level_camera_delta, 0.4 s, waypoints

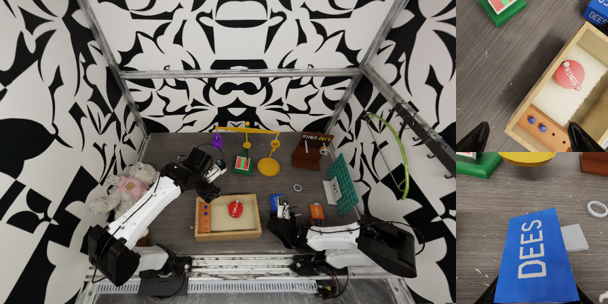R 233 865 341, 1 56 83, 100 -7 3, 54. L -68 702 373, 34 90 28, 64 0 -76, 78. Camera 903, 0 78 62, 100 0 0

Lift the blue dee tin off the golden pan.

R496504506508503507489 L500500500500500500499
